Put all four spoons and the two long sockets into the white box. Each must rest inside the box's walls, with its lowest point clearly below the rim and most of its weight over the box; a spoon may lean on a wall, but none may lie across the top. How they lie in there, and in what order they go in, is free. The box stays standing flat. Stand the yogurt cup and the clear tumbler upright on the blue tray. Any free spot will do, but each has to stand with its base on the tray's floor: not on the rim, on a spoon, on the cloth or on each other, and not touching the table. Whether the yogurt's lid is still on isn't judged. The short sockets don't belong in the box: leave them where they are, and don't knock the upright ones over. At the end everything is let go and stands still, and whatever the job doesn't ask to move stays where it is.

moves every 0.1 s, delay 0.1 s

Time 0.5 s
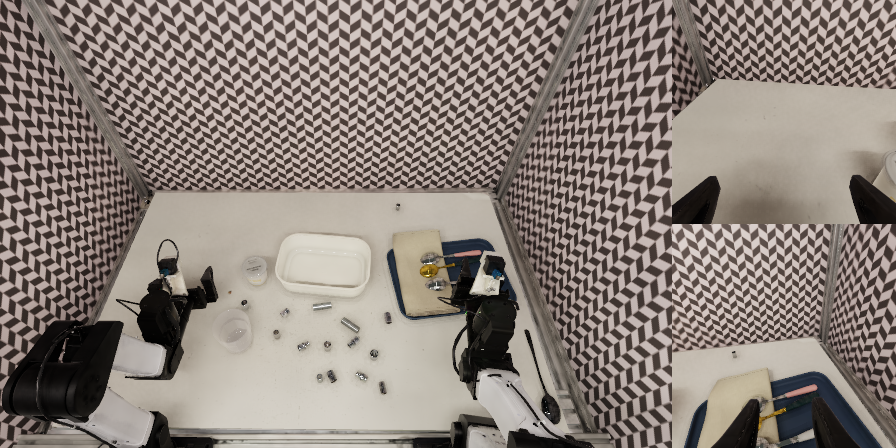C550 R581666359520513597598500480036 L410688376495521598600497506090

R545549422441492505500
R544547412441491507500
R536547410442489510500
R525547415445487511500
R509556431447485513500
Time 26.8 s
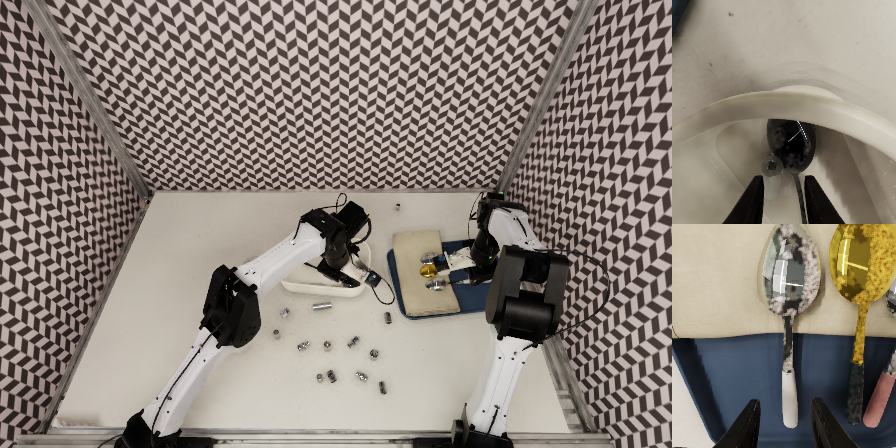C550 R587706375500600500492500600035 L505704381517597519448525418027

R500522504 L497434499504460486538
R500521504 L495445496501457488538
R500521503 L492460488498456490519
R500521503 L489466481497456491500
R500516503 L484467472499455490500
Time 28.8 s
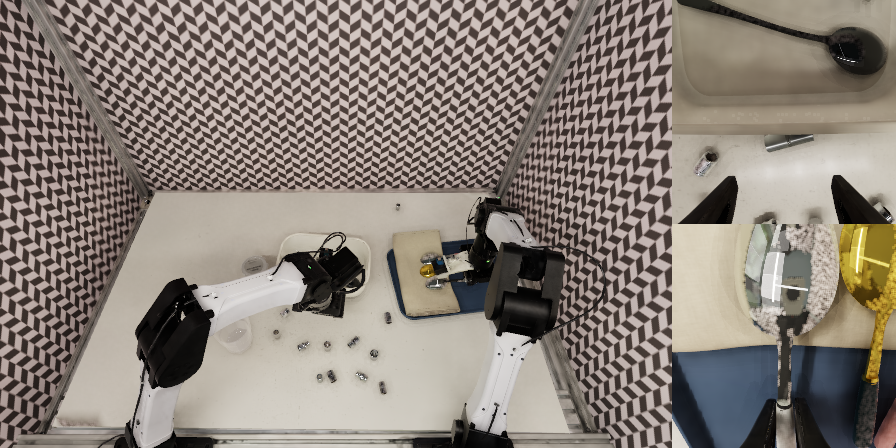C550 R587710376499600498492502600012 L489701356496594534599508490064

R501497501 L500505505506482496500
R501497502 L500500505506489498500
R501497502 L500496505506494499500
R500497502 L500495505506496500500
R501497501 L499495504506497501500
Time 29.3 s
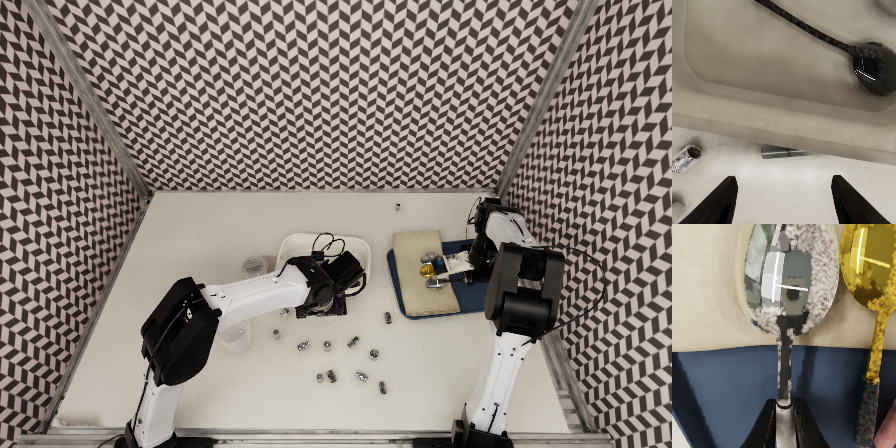C550 R587710376499600498492502600012 L489705357496594534600502507064

R501498501 L498495503505497501500
R501498501 L498496502504498501500
R500498501 L498496502503499501500
R500498501 L499496502
R501498501 L500496501
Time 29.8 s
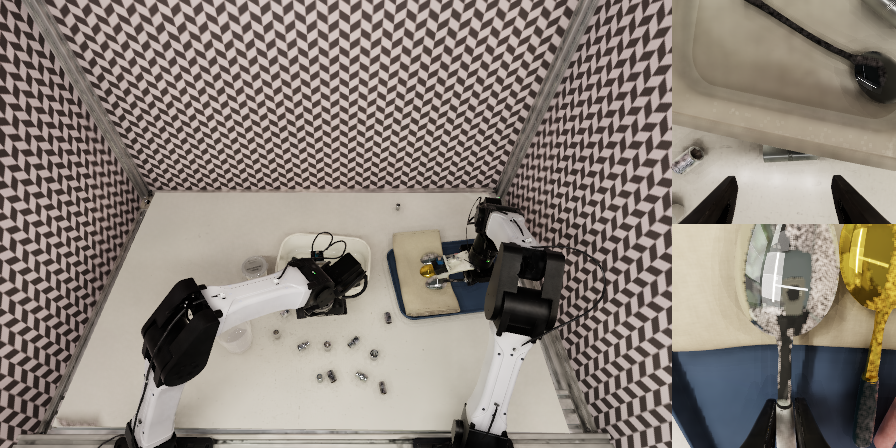C550 R587710376499600498492502600012 L489704358493592538600504509064

R501498501 L501497500
L501497500
L501497500
L501497500
L501498500
L501505503500496499500
L501513507500493499500
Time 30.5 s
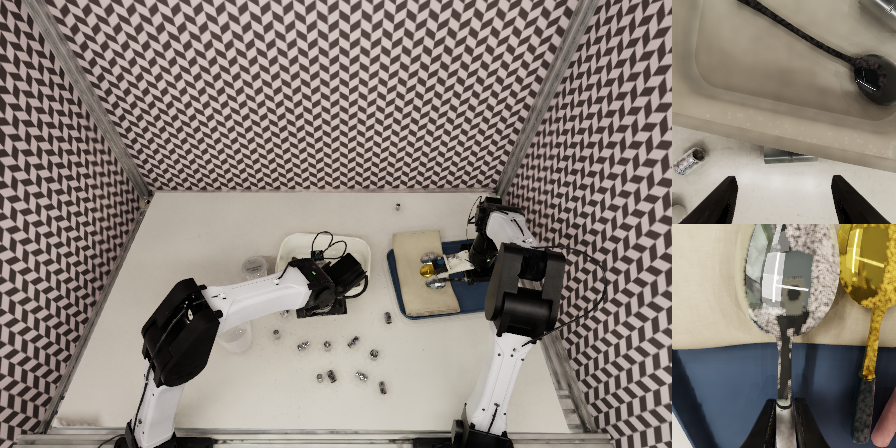C550 R587709376499600499492501600012 L489704358493592539599504510064

L501519508500493499500
L501524508500494500500
L500525507500496500500
L499525506
L498526504
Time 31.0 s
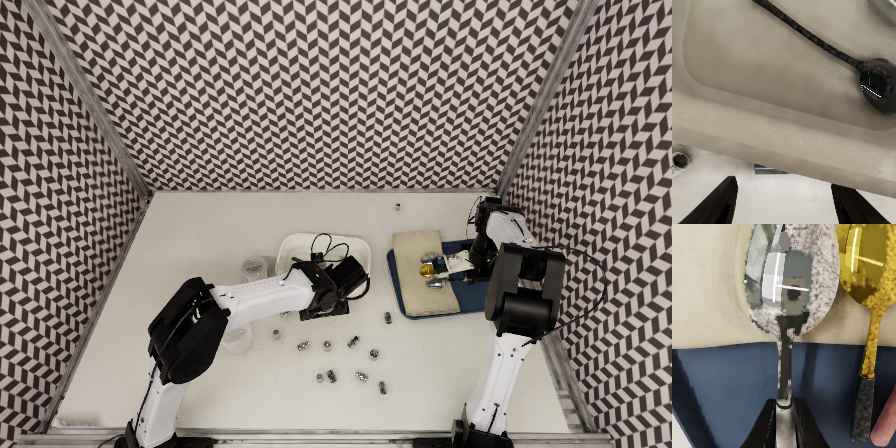C550 R587709376500600499492501600012 L490708359494592539599501514064

L497528503
L497524503499498502500
L496519503499498502500
L496513503
L496512503
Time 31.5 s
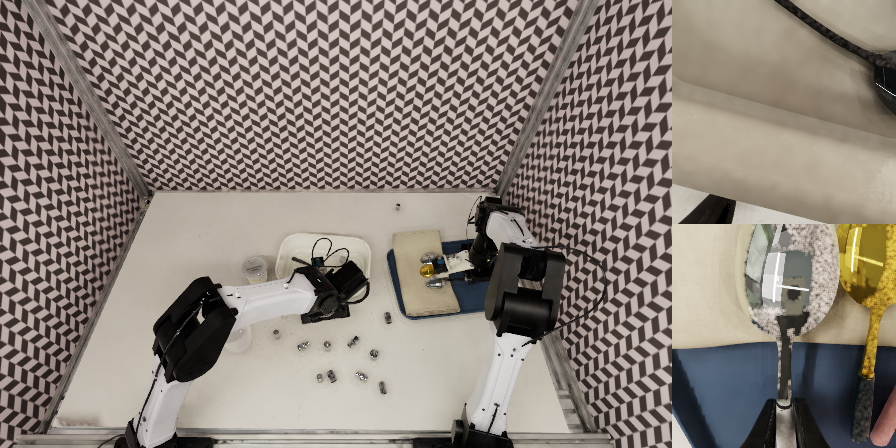C550 R587709376500600499492501600012 L491712360494592540599500515064

L495512502498499502472
L495512502498499503472
L496511501498499502486
L496510500498499502491
L496510500498499502491
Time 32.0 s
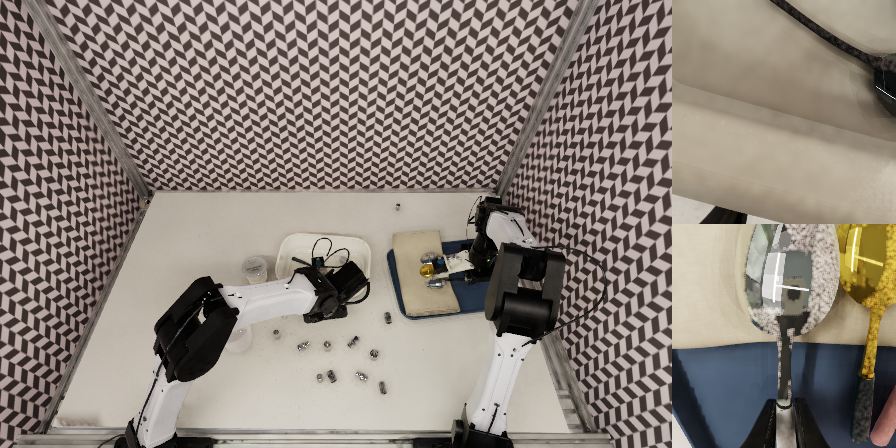C550 R587709376500600499492501600012 L491713360493591540599501515046

L496510499498500502491
L496510498497500502490
L496510497497500502490
L496499493497500502490
L495488489497500502490
L496488490497500501490
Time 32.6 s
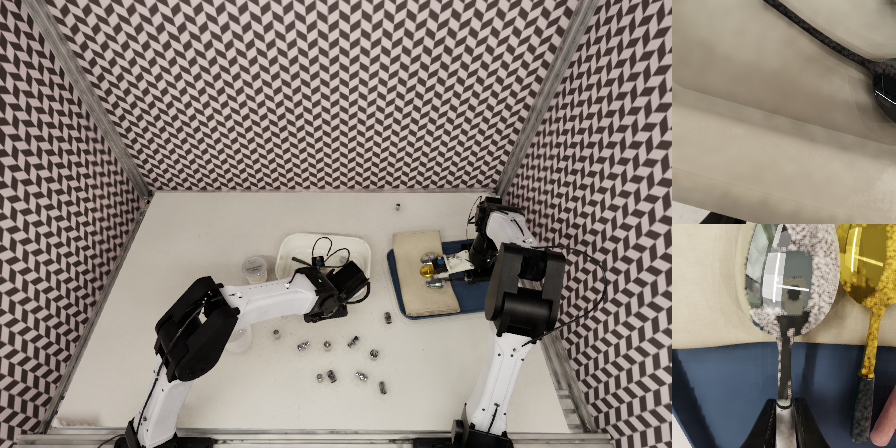C550 R587709376500600499492501600012 L491713361493591541599501516046

L496489491497500501490
L496489493
L497489493
L497489493
L497489493
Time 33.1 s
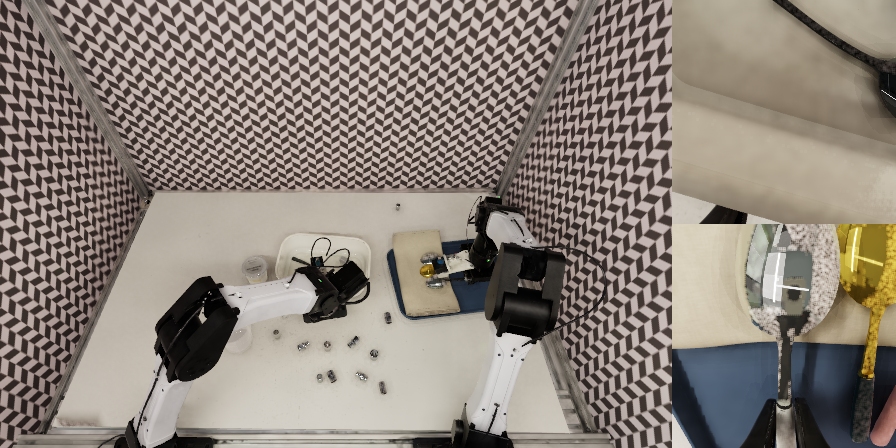C550 R587709376500600499492501600012 L490713360492591540599502517046

L498489494
L500490497
L504490500
L506491503502501497490
L506493504503500497490
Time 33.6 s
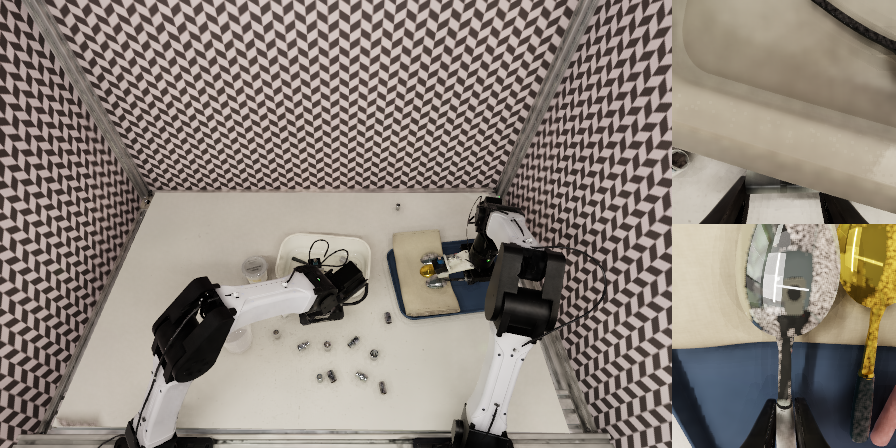C550 R587709376500600499492501600012 L488712357489593536599505516046

L506496504502500498490
L505497503
L504498503
L502500501
hold
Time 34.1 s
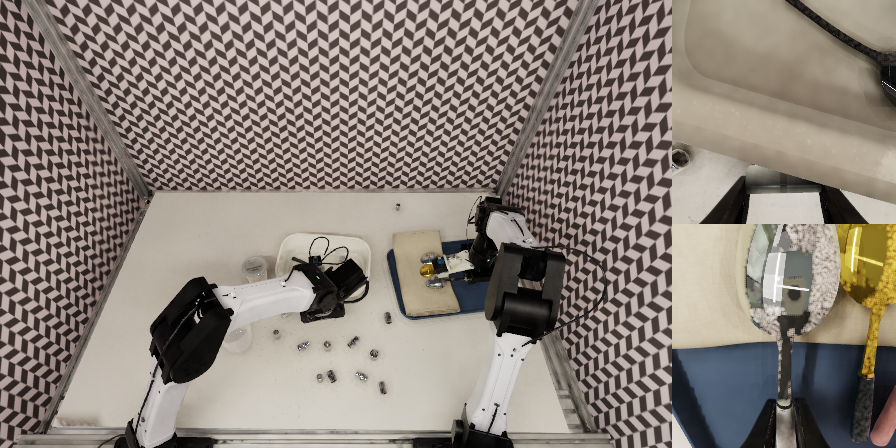C550 R587709376500600499492501600012 L489710358491592537599503516046

hold
L500490496
L499479491
L499456490
L497436491501500500490
L492428508501501500490
L484431521
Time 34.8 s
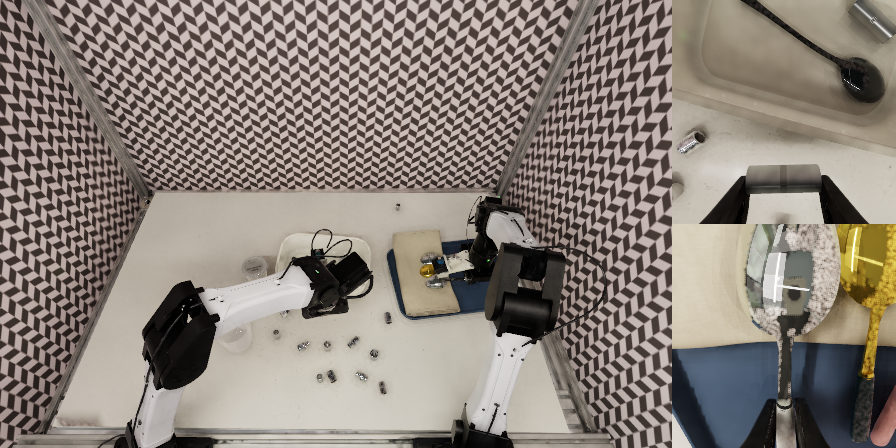C550 R587709376500600499492501600012 L492692357496591540599498515046

L475457542497501505490
L467482558495502507490
L465517567493503510490
L469541566490505511490
L480563547490507509490
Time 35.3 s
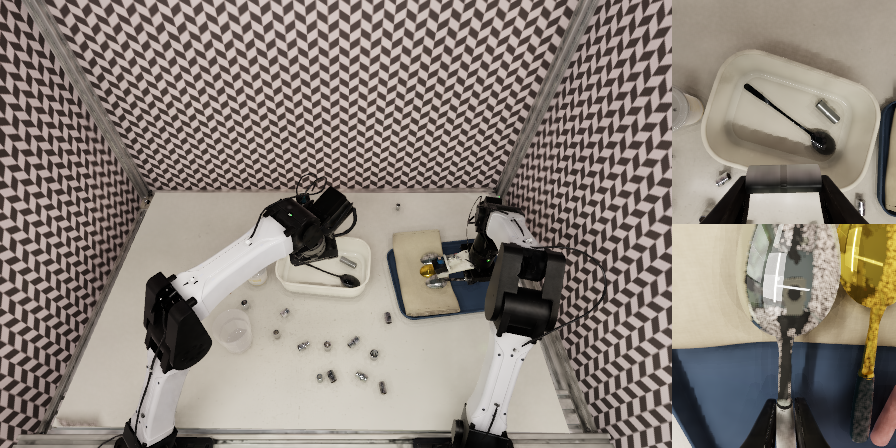C550 R587709376500600499492501600012 L484677382496590544598496518046

L489574531492507506490
L495574512494506504490
L503570507497505501490
L505559507499503500490
L505550508
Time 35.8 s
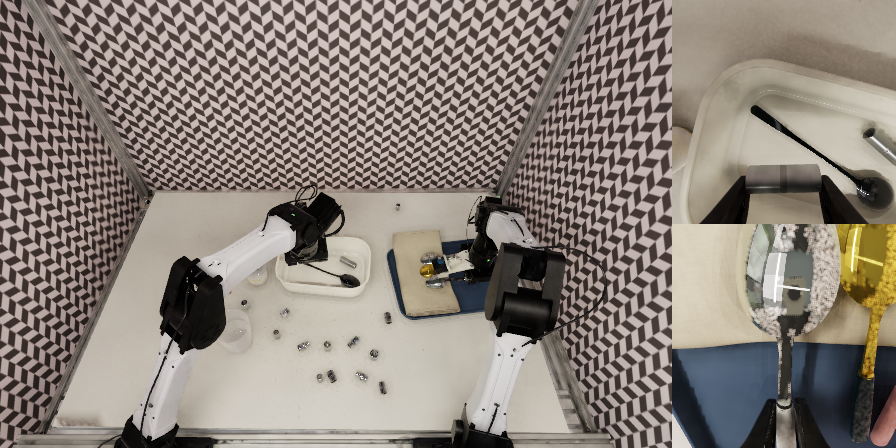C550 R587709376500600499492501600012 L480697388492592538599503514046

L504535508
L502526506
L501521503
L499521501
L498522500497502502514
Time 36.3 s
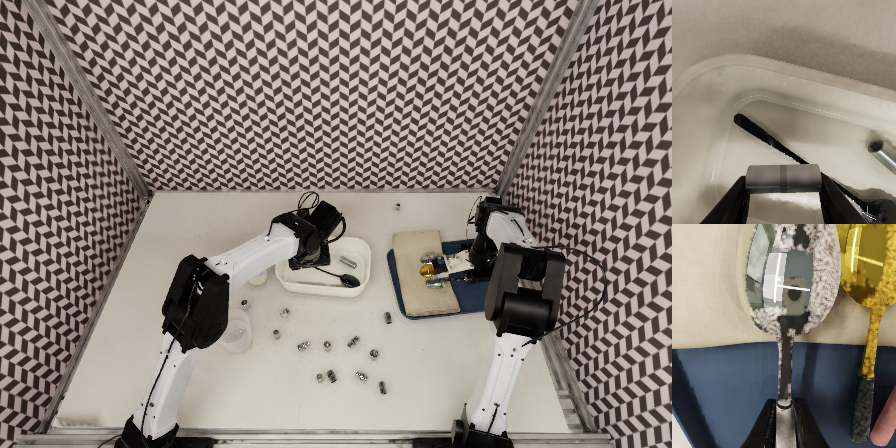C550 R587709376500600499492501600012 L482702390494591540599500514046

L497522499497502502513
L497520498497501502510
L497515498497501502500
L498507499
hold
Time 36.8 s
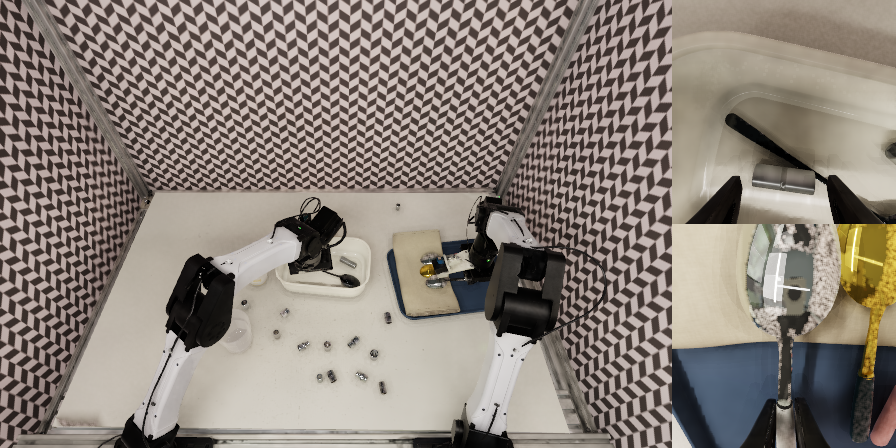C550 R587709376500600499492501600012 L481708390493592538599503512058

hold
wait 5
L500498500
L500498500
R500487500 L500484500
R500473500 L500470500
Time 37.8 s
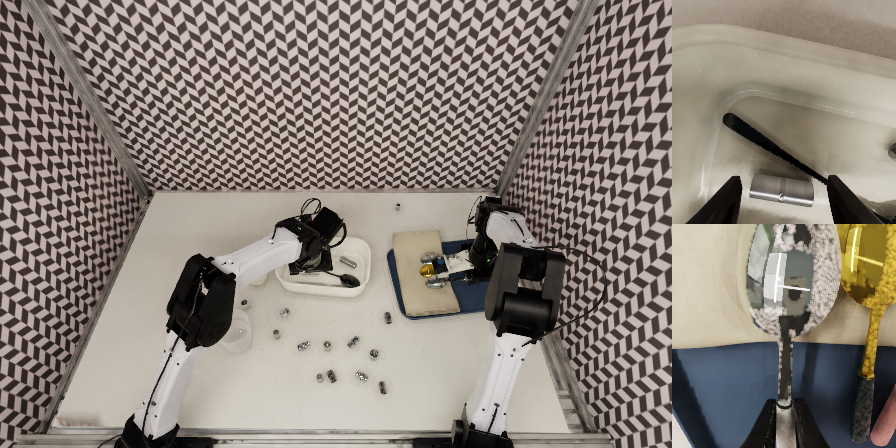C550 R587709376500600499492501600012 L481708389493592538599503511058

R499449500501501501490 L500445501500495499500
R497431499502503501490 L500424502501491499500
R473433499502504502490 L478429488500482500500
R448446498500506504490 L453453469496474503500
R424473497497506505490 L426484450491473506500
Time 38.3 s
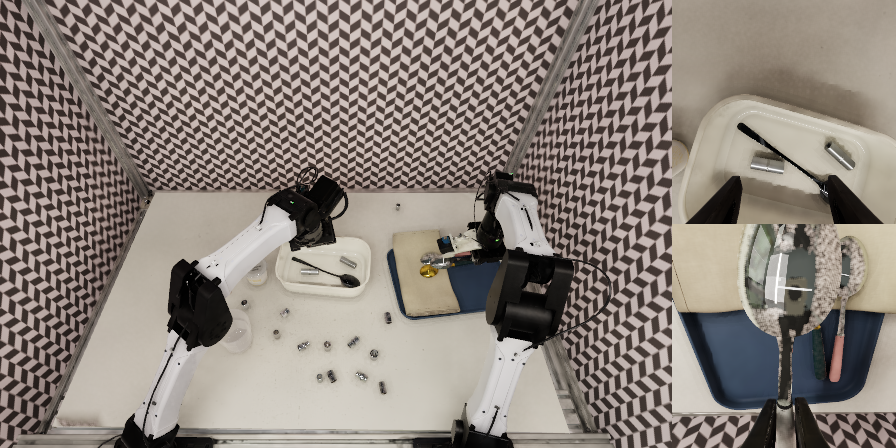C550 R584686380501600507495493600012 L481684391494591542598497522058

R412492500496507506490 L416485449494474505500
R412501502497509505490 L415479455501478501500
R417502507499511505490 L421475463506481499500
R419503512500512504490 L426481467507482498500
R419508513499512504490 L429487469507482499500
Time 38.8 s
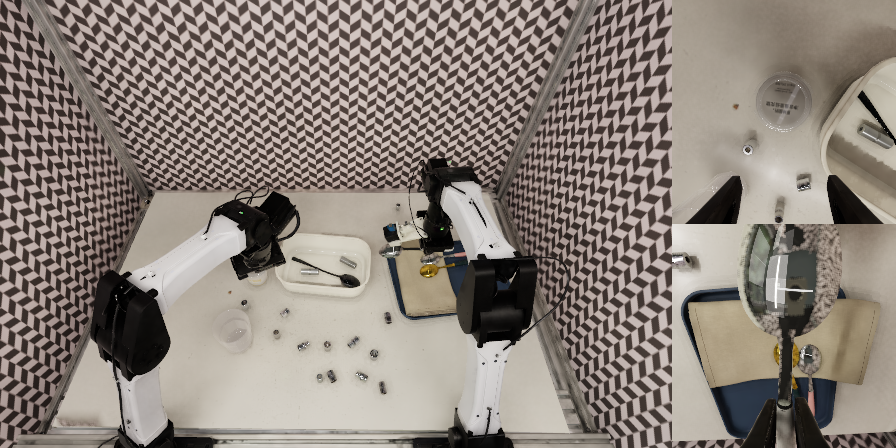C550 R548680383498600509497491600012 L446681369479594528588506547058

R418514512497512504490 L429492468506481500500
R418516510497512504490 L428493466505481500500
R419516510499512504490 L428492465505481500500
R419515509501512505490 L427492464505482501500
R428529508501511505490 L432493466504484501500
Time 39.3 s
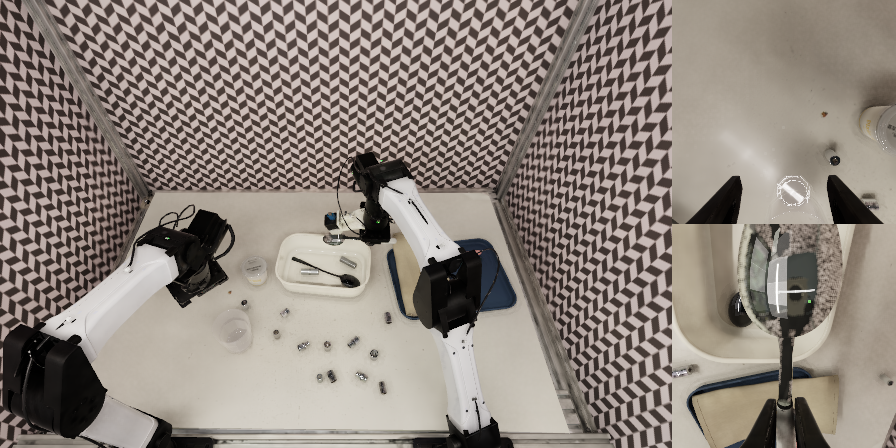C550 R514680389492599515505486599011 L415680354472593524572503569058

R436544508501510504490 L437494467503486501500
R463560506496509500490 L453495476502491501500
R481567509495507498490 L466497482501495501500
R494562508494505497490 L484498492
R499555507495504497490 L495499497
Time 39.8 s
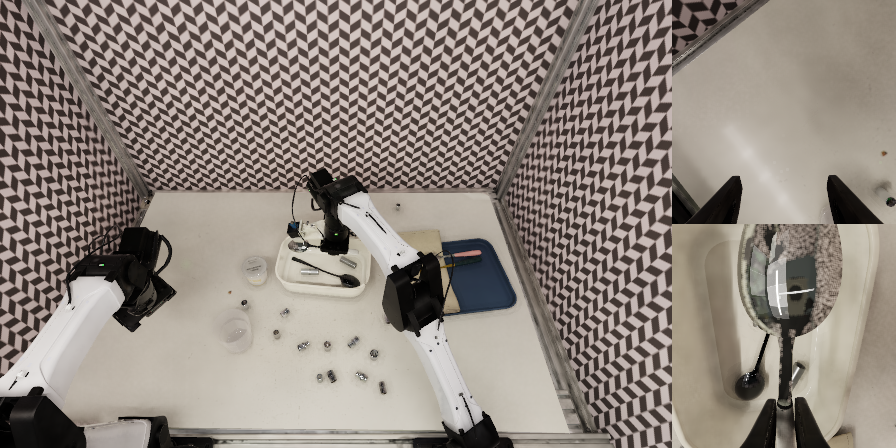C550 R498693389492599513511488599011 L395679344468592521560503580058

R499538507497503498490 L500498500
R499527506498502499490 L500497501
R500521505 L500497501
R500518504 L500496501
R500518504499502499514 L500497501
